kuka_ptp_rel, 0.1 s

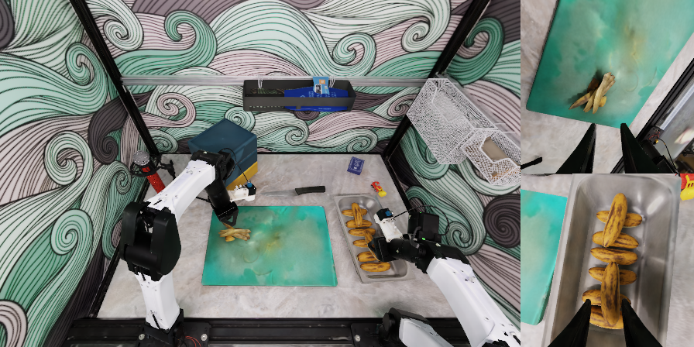R joints -15 60 34 -37 -14 -23, 245 -326 85, 49 13 -86, 21 -98 -2, 41. L joints -17 111 96 -82 16 43, 310 159 129, -19 -22 -96, -84 -47 27, 32. Camera -58 58 799, 65 0 -76, 0 -100 0

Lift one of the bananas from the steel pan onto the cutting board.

R: PTP_REL {A1 0.17, A2 1.07, A3 -1.40, A4 2.23, A5 0.14, A6 0.12}
R: GRIP(41.8)
L: GRIP(32.4)
